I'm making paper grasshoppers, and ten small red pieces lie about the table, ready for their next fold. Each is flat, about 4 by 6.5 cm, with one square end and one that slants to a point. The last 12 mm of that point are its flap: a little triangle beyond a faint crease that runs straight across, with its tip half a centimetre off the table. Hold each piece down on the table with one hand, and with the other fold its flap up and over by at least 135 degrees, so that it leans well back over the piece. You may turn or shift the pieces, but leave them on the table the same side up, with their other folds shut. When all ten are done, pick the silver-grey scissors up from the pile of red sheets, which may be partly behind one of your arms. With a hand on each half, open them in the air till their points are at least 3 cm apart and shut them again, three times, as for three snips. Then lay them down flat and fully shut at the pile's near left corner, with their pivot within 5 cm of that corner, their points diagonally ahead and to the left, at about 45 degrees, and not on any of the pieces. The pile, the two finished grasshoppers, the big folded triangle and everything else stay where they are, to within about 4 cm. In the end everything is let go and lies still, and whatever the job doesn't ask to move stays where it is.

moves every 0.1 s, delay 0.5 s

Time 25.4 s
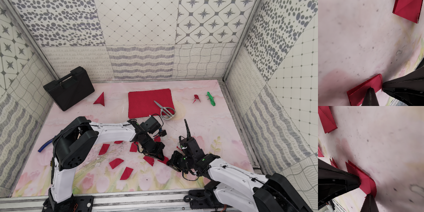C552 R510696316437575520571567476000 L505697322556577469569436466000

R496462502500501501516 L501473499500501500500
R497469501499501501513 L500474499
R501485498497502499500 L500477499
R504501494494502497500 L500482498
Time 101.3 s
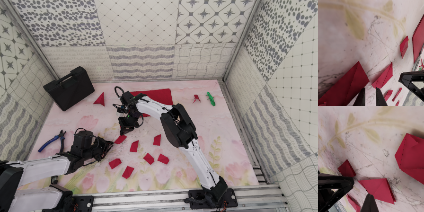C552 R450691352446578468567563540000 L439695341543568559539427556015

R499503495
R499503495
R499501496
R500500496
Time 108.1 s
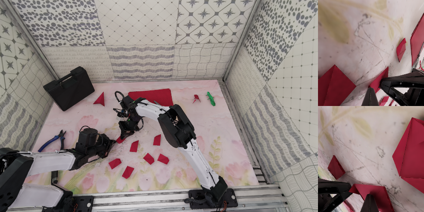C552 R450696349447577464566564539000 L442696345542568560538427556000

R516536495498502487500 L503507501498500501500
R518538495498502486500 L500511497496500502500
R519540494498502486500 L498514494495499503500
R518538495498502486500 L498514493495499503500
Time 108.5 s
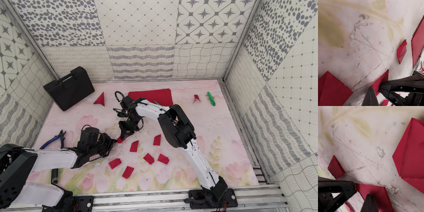C552 R450696349447577464566564539000 L443697346542568560538427557000

R517536496498502487500 L497515492494499503500
R513529498499502490500 L499502495496500501500
R509522501500502493500 L502490499499500500500
R507512501500502494500 L502485498499500500516
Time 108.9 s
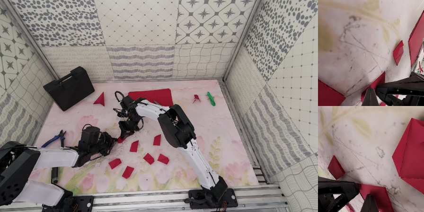C552 R450696349447577464566564539000 L444697348542567561538426555000

R505504502501502495500 L501483498499500499516
R504498502501501496500 L500487496498500500512
R504498503501501496500 L499496494496500501500
R501486504502501498500 L498495494496500501500
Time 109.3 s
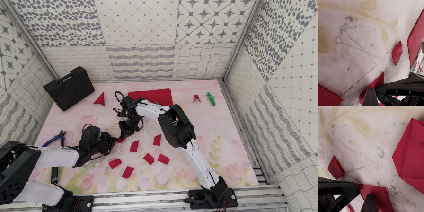C552 R450696349447577464566564539000 L444696348542567561538426555000

R497474505502501501500 L498490495496500501500
R496475506503501502500 L499490496
R496479506503501502500 L499494496
R498484504503501501500 L498502494497500501500
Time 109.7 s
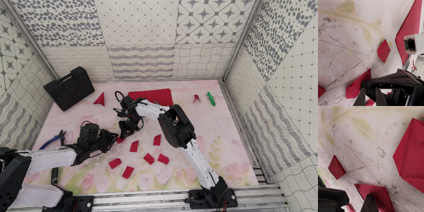C552 R450696349447577464566564539000 L445690350543565563537424553015

R498485504503501502500 L498505493497500501500
R497484505503501502500 L499503495
R497485505503501502500 L499503495
R497485505503501502500 L499502495
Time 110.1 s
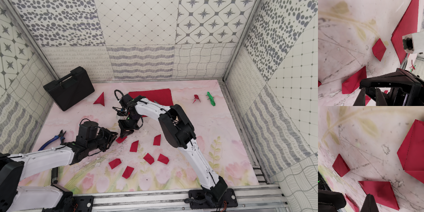C552 R450694349447577464567564539000 L445687350543565563538424553015

R498486505503501502500 L499502496
R499487504503501501500 L499502497
R499490503 L500503498
R500495502 L500503498
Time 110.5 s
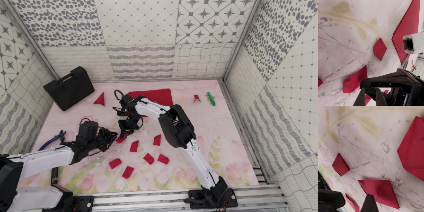C552 R450693349448577464567564538000 L445687349542566562538425554015

L500503498
R501504500 L499503498
R501504500 L499502499
R501504499
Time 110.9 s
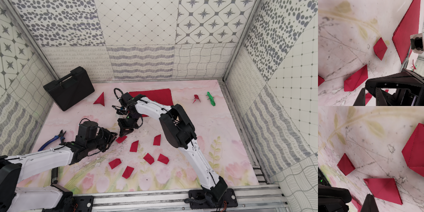C552 R449690350446577465566564539000 L444687349542567561538425555015

R500503499
R500503499
R500503499
R500503499
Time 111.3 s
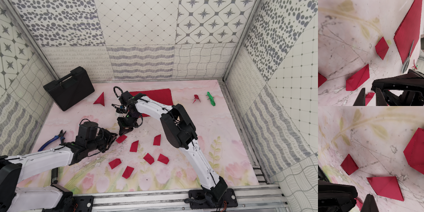C552 R449689350446577467566564540000 L444687348542567561538426555015

R500503500
R501503500
R500503500
R500503500
R500503500
R500503500
R511499499499496501516 L509497496498500501484
R521495498498492501516 L517494491497500502484
R535493498498487502513 L528493486495499503500
R544489499498484503500 L534490484495498504500
R538490499498486504500 L525491489496496504500
R536493497497484504500 L523499489495494505500
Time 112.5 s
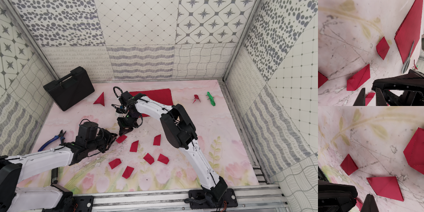C552 R449689350446577467566563540001 L444688348542567561538426555009

R533496494497483504500 L521508488494493506500
R529499492497483504500 L522511487494494506500
R528507490495485503500 L521509489496495505500
R525510491494488502500 L516506494497494504500
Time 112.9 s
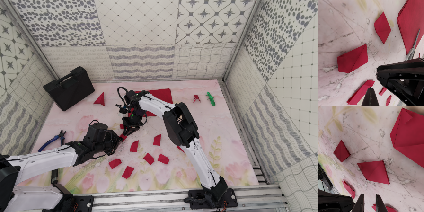C552 R458688351450577461562563546015 L455686343543571556542429557000

R520508493495490502500 L512504497498495503500
R513510493496493502500 L507505499499496502500
R507511492496496502500 L501506501500496502500
R505513492496498501500 L500507502500497502500
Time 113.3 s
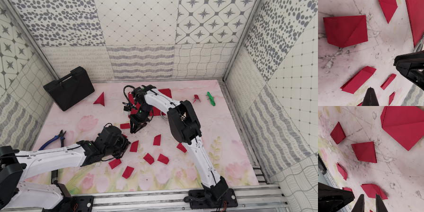C552 R467686352454577455553564555015 L464688338540576552544435561000

R504516491496499500500 L500507502
R503513493496500501500 L501504502
R502512495497500501500 L501505502
R502511495 L500506502
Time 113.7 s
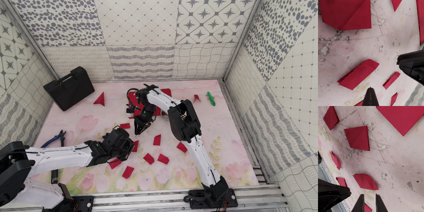C552 R472688351458575450548566558015 L468690336537578551544437564000

R502511494497500501500 L500508501
R502510494497500501500 L499508500
R501508495 L498507500
R501506495 L498505500
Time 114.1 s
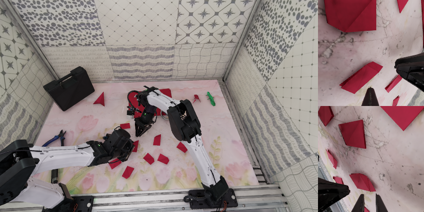C552 R472691350459575449547566558015 L468691337535578551543438565000

R502505495497500501500 L498504500
R502503495497500501500 L498504500
R502503495497500501500 L498505500
R502503495497500501500 L498504499
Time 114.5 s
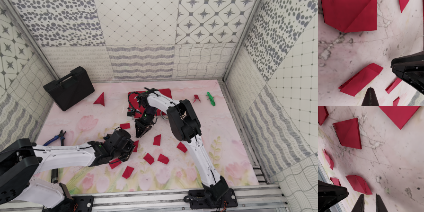C552 R473693350459575449547566558015 L468692337536578551543438565000

R502503494497500501500 L499503499
R501502495497500501500
R500500498
hold
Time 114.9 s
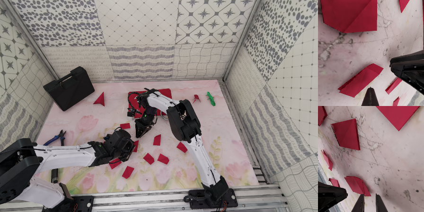C552 R473694350458575449547566558015 L468693337536578552543437565000

hold
hold
hold
R501504498500502499500 L501501499
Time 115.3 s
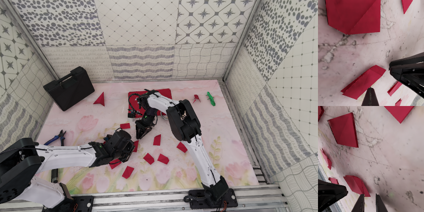C552 R473695348458574447547567557015 L468694337534578552543438565000

R500507497500504499500 L502502499
R500508495500504499500 L501503499
R499503497502504499500 L500503500
R498503495502502498500 L500503500
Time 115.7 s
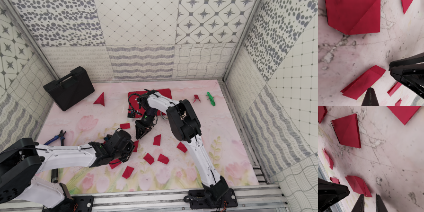C552 R473694348458573447546568557015 L468694337534578552543438565000

R498503494502501497500 L500503501
R497503494502500497500 L500504501
R497503493503499497500 L500504501
R498503494503499497500 L500504501
R499502495503499497500 L500504501
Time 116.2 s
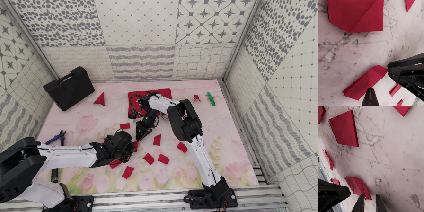C552 R473696347455571447547570554015 L468695336534578552544438565000

R499500496503499497500 L493514494497501503500
R499498497503500497500 L485524487493501507500
R499497496503500497500 L482527484492501509500
R497492495502499498500 L479530481490501511500
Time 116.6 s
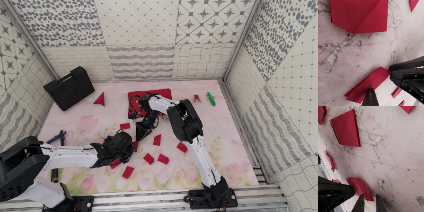C552 R472695346454571447547571553015 L468696336534579552544438565000

R495487493502499499500 L475534478488501513500
R493482490501499500500 L477531481489501512500
R491478488 L479529482490501512500
R490475485501499502500 L478529482490501512500
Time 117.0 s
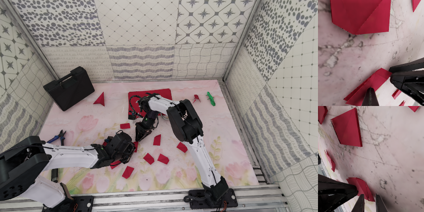C552 R472695345453571447547571553015 L468697336535578552543437565000

R490475483 L477530482490501512500
R491475484 L478528483490501511500
R492475484 L480527484490501511500
R496476492501500500500 L480528482490501511500
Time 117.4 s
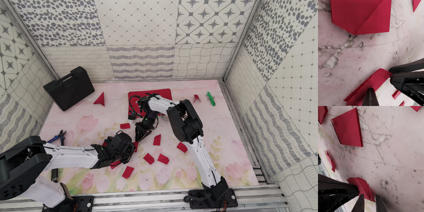C552 R472695345454571447548570553016 L468697337535577553543437565000

R504480501503501498500 L480529480489502511500
R508489510502503498500 L480528481489502511500
R508495516501503499500 L480527482490502511500
R508499519501503500500 L480527482490502511500
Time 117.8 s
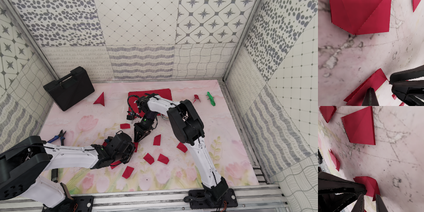C552 R470692343454572448547570554016 L468697337535577553543437564000

R508504518501503500500 L481527482490502511500
R507510511499502500500 L481526482490502511500
R504510506 L481526482490501510500
R502506503 L482525483490501510500
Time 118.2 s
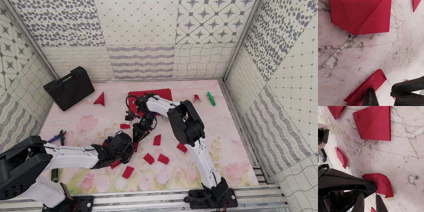C552 R470690341454571446546571554016 L468697337535577553543437564000

R500502503 L483524484491501510500
R499502501501499499484 L484523485491501509500
R499504498501498497484 L484522485492501509500
R499505496502497495495 L485522486492501508500
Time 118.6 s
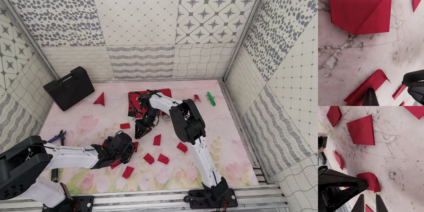C552 R472690346452571449548571553016 L468697337535577553543437564000

R501505497502497495500 L485522486492501509500
R501505497502498496500 L485522486492501509500
R500505498502498496500 L484522485491501509500
R501505500501499497500 L485522486492501509500
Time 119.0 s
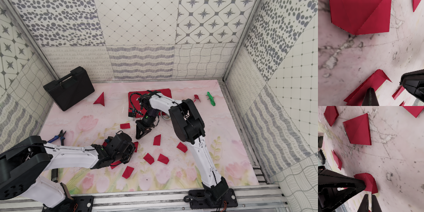C552 R472691346452571448547571552002 L468697337535577553543437564000

R501504500501499497500 L485522486492501508500
R501504500501499497500 L485522486492501508500
R501504500501499497500 L485522486491501508500
R500502499 L484522485491501509500
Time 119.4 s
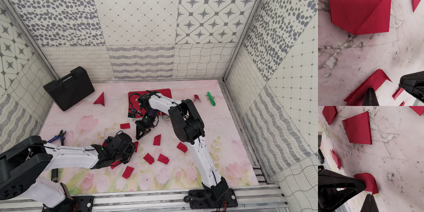C552 R472691346453571448548570553000 L469697337535577553543437564000

L484522485491501509500
L485522486491501508500
L485522486492501508500
L485522486492501508500
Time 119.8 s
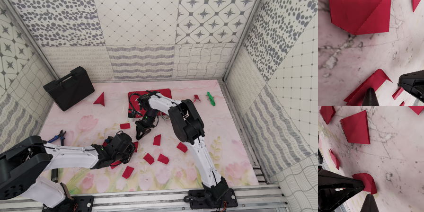C552 R472692346454572448548569554000 L469697337535577553543436564000

R499503498502498498500 L482526483490502510500
R499507496503496496500 L478530480488502512500
R498507492503495495500 L477531479488502513500
R498507490502495495500 L475532478487501513500
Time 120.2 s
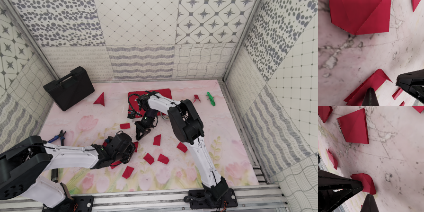C552 R472692346456574448549568555000 L469697337535577553543436564000

R499506490501496496500 L477531480488501512500
R499506489501496496500 L478529481489501511500
R499507489500496496500 L477530480489501512500
R499508488500496495500 L476531479488501513500
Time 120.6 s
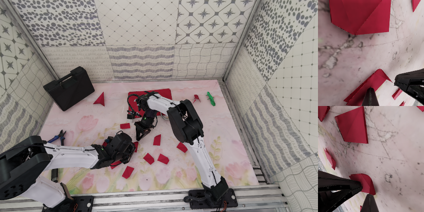C552 R472693345459575449549566557000 L469697337535577553543436564000

R500510489501496495500 L477529480489501512500
R501511491501497495500 L478528481489501511500
R502512494501497496500 L477530480489501512500
R503513495501498496500 L476531479488501513500
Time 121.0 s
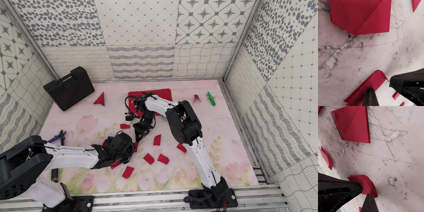C552 R472694344462577449549564560000 L469697337535577553543437564000

R503512497501498496500 L477530480488501512500
R504512497501498496500 L478528481489501511500
R502500499496502502500 L482524484491501509500
R501488501491507507500 L487519487492501507500
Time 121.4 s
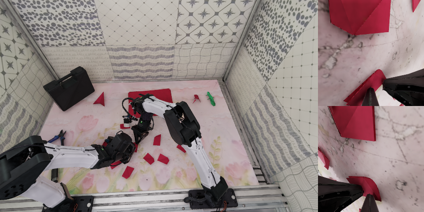C552 R471695341467580449549560563000 L469697337535577553543436564000

R500482500492507508516 L490507491494501506500
R499478499494507508516 L493496494496501504500
R499475500497507507513 L497485497497501502500
R498471498499506507500 L500475500499501500500
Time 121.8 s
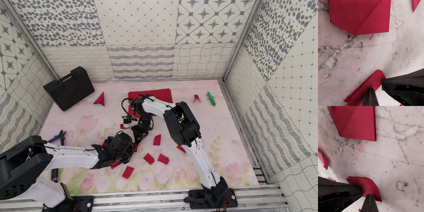C552 R471695341468580450549560563000 L469697337535577553543436564000

R498471500501505507500 L503476502
R497475502502504506500 L504480503
R498481502501503506500 L502489501
R498486502501502505500 L501493500
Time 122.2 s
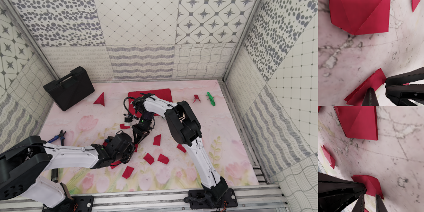C552 R471694341463576447550565558015 L468697336534578552544438565000

R499487502501502505500 L502492501
R499487502501502505500 L503491502
R499488503501502504500 L503491502
R498490503502501503500 L503492502
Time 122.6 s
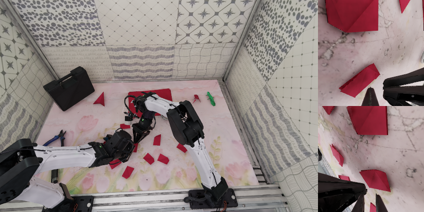C552 R471690340460575447550566556015 L468693336534578552544438565000

R498495502 L502496501
hold
hold
hold
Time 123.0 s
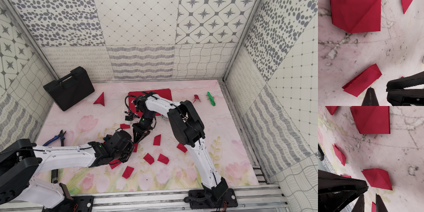C552 R471688340458574447550567555015 L468692336533579552544439565000

hold
hold
hold
hold
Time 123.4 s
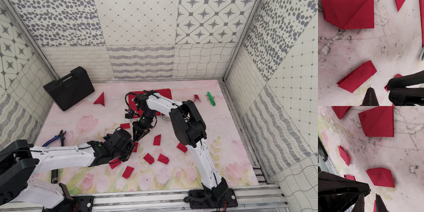C552 R471686341456573448549568555015 L469691336535578552544438565000

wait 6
R510499505 L509497502501501499500
R520496510501499498500 L517493504502503498500
R532494515502498497500 L528490508503505497500
R541492519503498497500 L535490508504507497500
R536493516504497497500 L532492505503507497500
R537495515504495497500 L533495505503507497500
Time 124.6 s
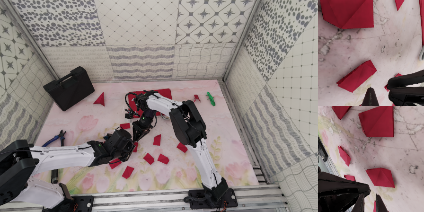C552 R471686341456573449549568555015 L469691336535578552544438565000

R538496515505494496500 L534497506504507497500
R533497513504494497500 L532499505503507497500
R536503513503494496500 L534502505504507497500
R537507514503495496500 L534503505504507496500
